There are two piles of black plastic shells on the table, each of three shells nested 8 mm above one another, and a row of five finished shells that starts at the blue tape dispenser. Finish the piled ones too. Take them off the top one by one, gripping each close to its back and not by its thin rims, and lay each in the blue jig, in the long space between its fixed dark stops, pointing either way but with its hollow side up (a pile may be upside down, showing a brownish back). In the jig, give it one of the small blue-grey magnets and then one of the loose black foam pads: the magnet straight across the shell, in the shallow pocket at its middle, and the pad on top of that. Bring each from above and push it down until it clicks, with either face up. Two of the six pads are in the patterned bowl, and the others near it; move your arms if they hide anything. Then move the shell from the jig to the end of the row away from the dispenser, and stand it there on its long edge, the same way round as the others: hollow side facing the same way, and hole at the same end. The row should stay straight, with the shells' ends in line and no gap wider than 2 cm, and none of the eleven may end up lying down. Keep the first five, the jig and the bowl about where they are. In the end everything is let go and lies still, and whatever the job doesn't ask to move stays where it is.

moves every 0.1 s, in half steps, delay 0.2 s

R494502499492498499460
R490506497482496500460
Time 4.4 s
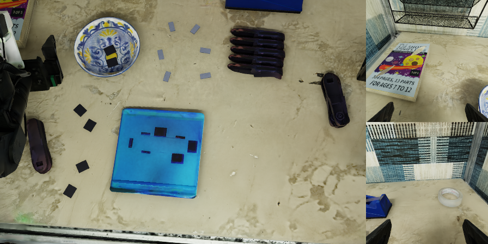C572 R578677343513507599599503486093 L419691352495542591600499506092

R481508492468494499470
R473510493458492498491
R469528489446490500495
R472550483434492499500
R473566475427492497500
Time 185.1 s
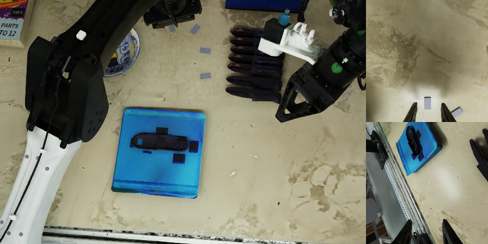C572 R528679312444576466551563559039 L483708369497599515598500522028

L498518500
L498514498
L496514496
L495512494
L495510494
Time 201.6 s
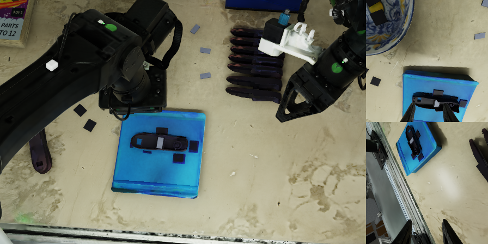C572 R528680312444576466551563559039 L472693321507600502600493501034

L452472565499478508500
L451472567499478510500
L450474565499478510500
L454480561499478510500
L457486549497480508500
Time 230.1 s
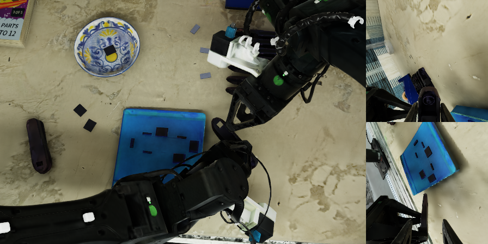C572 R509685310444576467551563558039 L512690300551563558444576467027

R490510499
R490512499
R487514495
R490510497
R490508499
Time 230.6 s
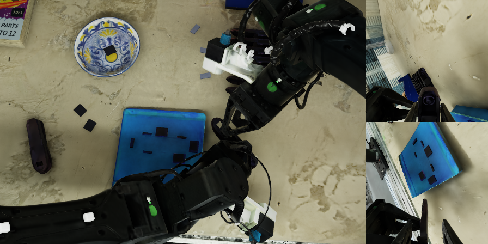C572 R507688308444576466551563558039 L512690300551563558444576467027

R492508501
R494506499
R496504498
R498502498502500500461
R498502500502500500461
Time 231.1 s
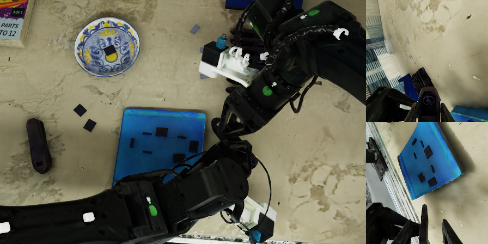C572 R506689308444576466551563558039 L512690300551563558444576467027

R498500500502500500483
R502502502504500500494 L502498502
R502502502504500500494 L502498502
R502502502504500500494 L504496502
R502500504 L504496502
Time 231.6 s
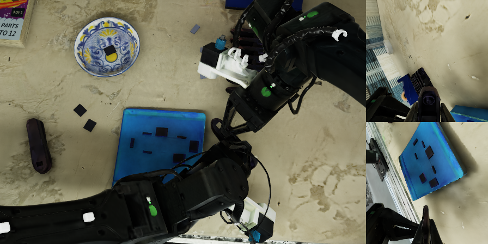C572 R505689307444575466551564557007 L512691300551564558443575467026

R502498504 L504494504
R504498504 L504494504
R504498504 L504494504
R504498502 L504494504
R504500502 L504494504
R504500502 L504494504
R502500502 L504496504
L502496502
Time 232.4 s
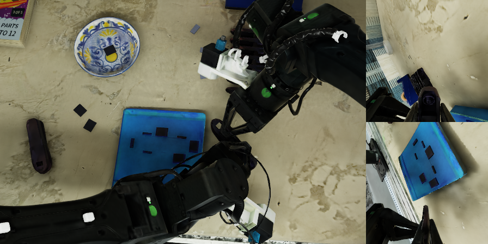C572 R505689307443575466551564557007 L512691300551564558443575467026

L502496502
L502498502
L502498502
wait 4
L502498502500500498523
L502498502500500498523
L502498502500500498520
R496496496494502501494 L492510497
R496494496492502503494 L485522493497500510500
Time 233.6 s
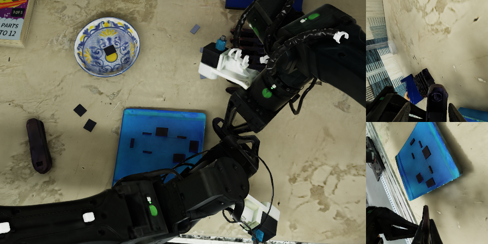C572 R506690308445577468551561561007 L514688300554560559447578468048

R496494496492504503494 L483524494497500510500
R500498502492504503494 L476514484497500510500
R503502508494504503494 L468502479497500510500
R505506510494504503494 L463490472497500508500
R507510513494502503494 L463482468499500506500
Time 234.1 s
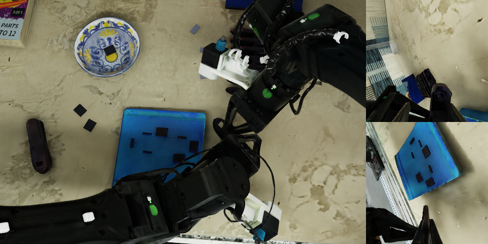C572 R506690308445577468551561561007 L514688300554561559446578468048

R505510512500496498494 L460498478494492505500
R501508512505488493494 L455516489490482505500
R500504518515480488494 L442530502486468501500
R507506525520474482494 L430532507482458498500
R511512525524468475494 L427526510479452494500
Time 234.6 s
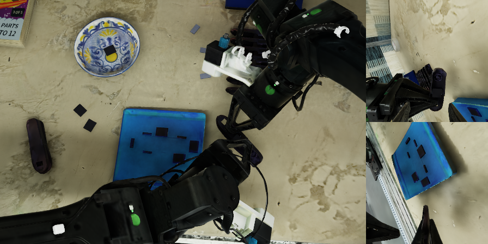C572 R508691310446578468551560562007 L509683297553561559449578464048

R517516524525466471494 L425520512479448490500
R521518524527466469494 L425522512479448490500
R523518524527466469494 L421526512479446490500
R523518526527466467494 L417528515479444490500
R523518530527466467494 L417526515479444492500
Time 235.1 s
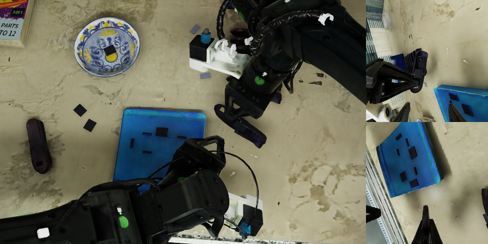C572 R508691316461588474544543579007 L500684298541565564468576444048

R523516530527466467494 L417526513477444492500
R525516530527466467494 L417524513477444492500
R523514532529466469494 L419522512479446490500
R524514534529466469494 L421518510479446490500
R522514536529466469494 L423516510481446490500
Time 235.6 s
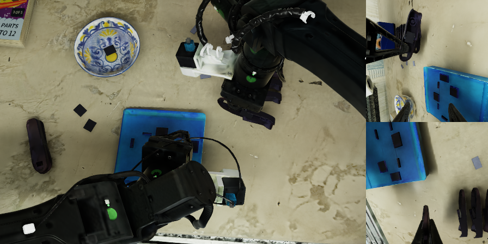C572 R510693321482597486530519594007 L486688301524572565498568426048

R520514540531466469494 L424516508479446490500
R513520533524476475494 L426516508479448490500
R509524527516486484494 L430512505477448488500
R506526519509494489494 L434510505476450486500
R505528514505496491494 L436510503476450486500
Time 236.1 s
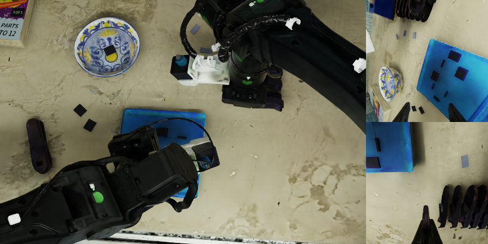C572 R513694325497600498515503599007 L475690304509577563526559424048

R507528507501498492494 L436510501476450486500
R506526503499498494494 L438510498476450486500
R504522504 L438510498476452486500
R504520502 L439510498476452486500
R504518502 L439510498476452486500
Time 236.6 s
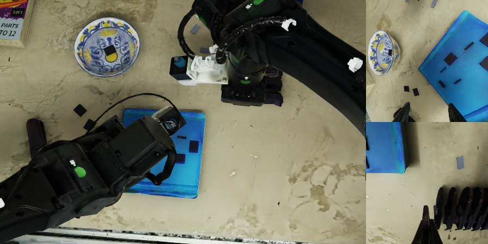C572 R513696327498600501513500599007 L462691307497585553558545432048

R506518501 L441508496476452484500
R506518501 L441508496476454484500
R506516501 L443510494476454484500
R504510502 L445508494474454485500
L447508493474456485500
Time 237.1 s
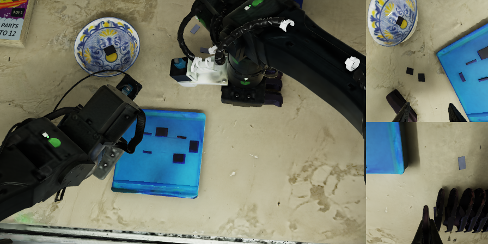C572 R513697327499600500513500599007 L451693309491590542580532449048

L447510493474456487500
L447516491473456487500
L447520489471456487500
L447518489470456485500
L451516489470456485500
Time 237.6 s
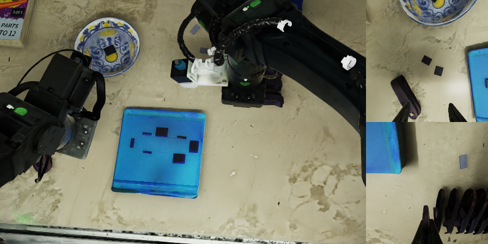C572 R514698327501600500513500599007 L440693311490595529595518475048

L453514489470456483500
L454514487470458483500
L454514487470458483500
L472512481475472489500
L478512480477476488500
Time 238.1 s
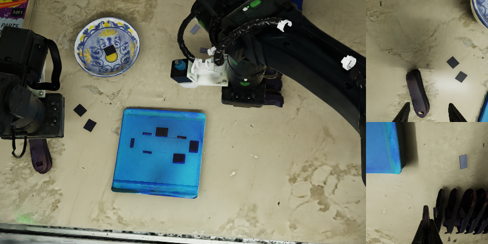C572 R514698327501600500513500599007 L429694314493599515600506506048

L480512480479478488500
L476510482479476488500
L478510484479480490500
L492514483483488494500
L500520480485494495500
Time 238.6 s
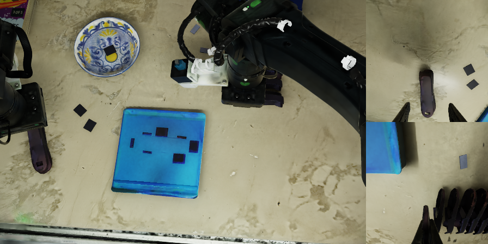C572 R514698327501600500513500599007 L422695315497600507597501524048

L504524478486498497500
L502530478488500497500
L502530478486500497500
L502528476486500497500
L502522476486500497500
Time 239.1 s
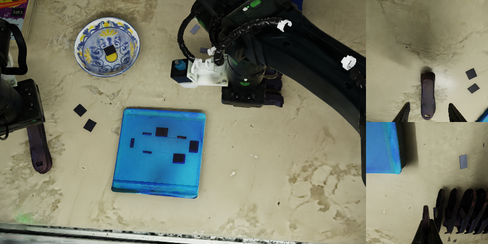C572 R514698327501600500513500599007 L421696316498600506596500528048

L501520474488500497500
L501518474488500497500
L501518472486500497500
L500514476488500499500
L500510482490500499500
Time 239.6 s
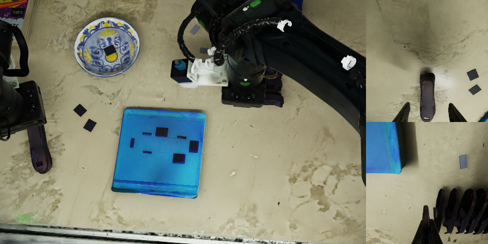C572 R514698327501600500513500599007 L422698315499600505596500528048

L499506486494502501500
L499502492
L500500496
hold
hold
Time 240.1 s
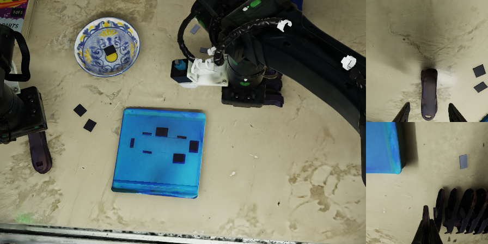C572 R514698327501600500513500599007 L422700313499600500596501528048

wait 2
R502514500 L500506502
R502526502 L500512502
R502534502500502498494 L500516502500500498500
R499530506 L501514506
R497528508 L501516508
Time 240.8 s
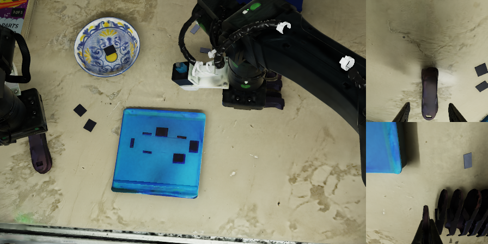C572 R514701326501600499513500599007 L422701312499600499596501528048

R499528508 L501518510
R499528506 L501520508
R499524506 L501516510
R498524504 L501516510
R499524506 L501516510
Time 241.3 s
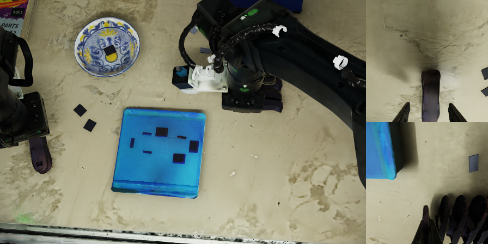C572 R514704326501600500513500599007 L421704311499600498596501528048

R498524504 L501516510
R500518504 L501512510
R500514504 L501506510
R500510504 L501504508
R500510504 L501502508
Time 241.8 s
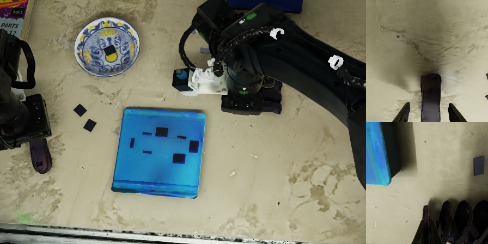C572 R514707326501600500513500599007 L421706312499600498596501528048

R500510504 L501502506
R500508502 L501502506
R502506502 L501502506
hold
hold
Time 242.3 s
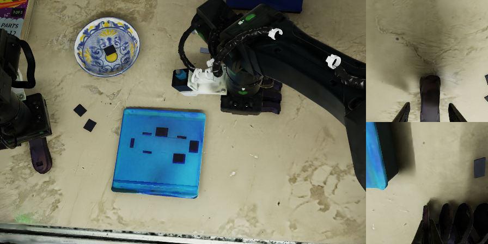C572 R514708327501600500513500599007 L422706312500600499596501528048

hold
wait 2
R500504500
R500510500
R500510500
R500508500
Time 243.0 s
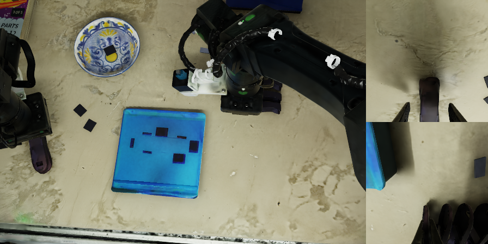C572 R514708327501600500513499599007 L422706313500600500596500528048

R498502500500500500514 L500500500500500500460
R498502502500500500509 L500500500500500500460
R496480504502500502506 L500478504504500500473
R493458509507500505500 L501456510506500501475
R493444509507500505500 L499440510506500501475
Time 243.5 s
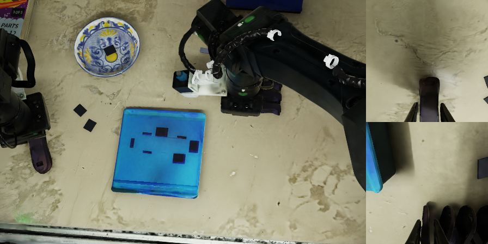C572 R514709327502600500513500599016 L422706313500600500596500528026

R493430509507500505500 L499426512508500501475
R493406507507500505500 L513438511514496495490
R496388502507500505500 L526458503515494490490
R498398498511494509540 L544468501522490480490
R499420492515488513540 L559474504527484473490
